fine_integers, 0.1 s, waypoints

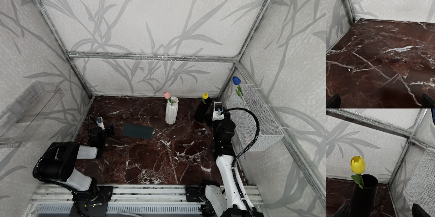R 360 -358 314, 98 -18 -5, -16 -94 29, 71. L 384 336 77, 90 25 -36, 25 -97 -5, 93. Camera -86 -54 865, 63 -2 -78, 0 -100 3
35959,-35756,31408,20674,1161,19111,7139,38382,33597,7739,-24417,-2624,-16533,9320

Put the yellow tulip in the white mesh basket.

35661,-34427,31699,20472,1243,20213,7011,38389,33604,7755,-24409,-2626,-16537,9320
